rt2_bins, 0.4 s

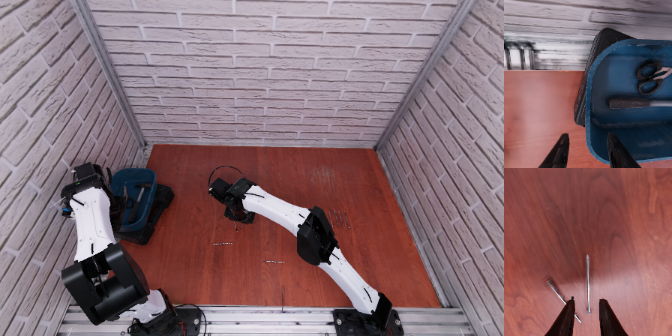R 337 85 43, 24 -8 -97, -26 -96 1, 22. L 249 483 166, 13 21 -97, 99 2 13, 36. Camera -106 74 887, 63 -2 -78, 0 -100 3

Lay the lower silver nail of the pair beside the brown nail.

0 128 128 128 128 128 129 193 128 128 128 128 128 128 152
